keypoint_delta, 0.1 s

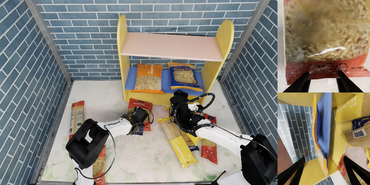R 209 684 525, 14 38 91, -4 92 -38, 91. L -26 867 444, 4 91 42, 99 3 -15, 55. Camera 882, 0 77 64, 100 1 0

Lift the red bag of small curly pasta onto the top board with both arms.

R484502452420508503414510487 L503499508510480534500483530
